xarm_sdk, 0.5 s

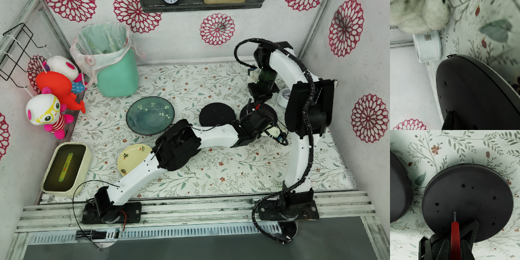R 395 -245 115, -1 3 -100, 23 -97 -3, 9. L 368 -276 46, 73 -51 -46, -36 30 -89, 0. Camera -198 -1 832, 55 1 -84, -1 -100 -2
right.set_servo_cartesian([394.6, -245.3, 115.3, -178.1, 0.0, 13.5])
right.set_gripper_position(85)
left.set_servo_cartesian([367.8, -276.4, 45.7, -117.4, 2.0, -126.0])
left.set_gripper_position(0)

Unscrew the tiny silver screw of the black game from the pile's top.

right.set_servo_cartesian([386.3, -252.5, 112.0, -178.0, -0.8, 82.2])
right.set_gripper_position(0)
left.set_servo_cartesian([366.9, -275.5, 41.9, -118.8, 2.5, -126.0])
